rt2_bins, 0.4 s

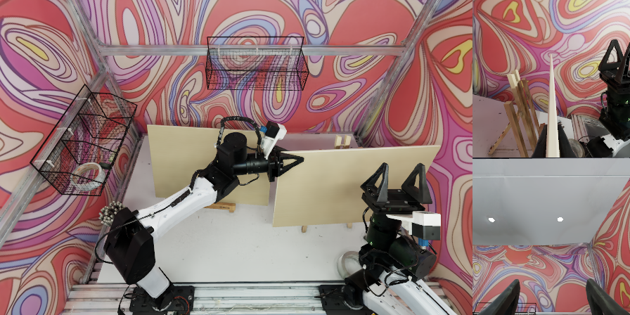R 154 -277 489, 46 -1 89, -1 -100 -1, 69. L 273 -105 381, 8 -100 4, -95 -7 29, 8. Camera -130 62 879, 64 0 -77, -1 -100 -1

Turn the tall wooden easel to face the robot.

0 128 128 128 128 128 128 64 153 131 111 128 134 132 255
